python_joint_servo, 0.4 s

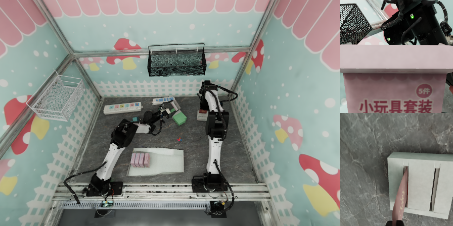R joints -4 133 124 -68 3 97, 504 -347 94, 22 -8 -97, -95 19 -23, 1. L joints -35 147 91 81 31 28, 466 -123 182, 35 -87 36, -61 -50 -62, 65. Camera -152 -93 922, 60 0 -80, -3 -100 -2
right.servo_j([-0.064, 2.325, 2.170, -1.188, 0.052, 1.691])
right.gripper.move(0.001)
left.servo_j([-0.613, 2.564, 1.585, 1.410, 0.535, 0.493])
left.gripper.move(0.065)

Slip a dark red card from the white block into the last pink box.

right.servo_j([-0.056, 2.340, 2.390, -1.380, 0.047, 1.633])
right.gripper.move(0.000)
left.gripper.move(0.060)
